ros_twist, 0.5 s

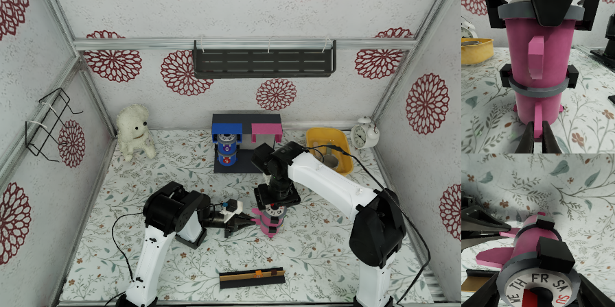R 291 -80 139, 0 0 -100, 16 -99 0, 77. L 292 -14 37, -4 -100 -7, -100 4 1, 7. Camera -124 62 897, 64 -1 -77, -2 -100 0

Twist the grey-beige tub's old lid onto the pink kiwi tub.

right_twist: {linear: {x: -0.002, y: -0.001, z: 0.002}, angular: {x: 0.01, y: 0.00, z: 0.00}}
right_gripper: {position: 0.037}
left_twist: {linear: {x: 0.003, y: 0.000, z: 0.000}, angular: {x: 0.00, y: 0.01, z: 0.01}}
left_gripper: {position: 0.000}
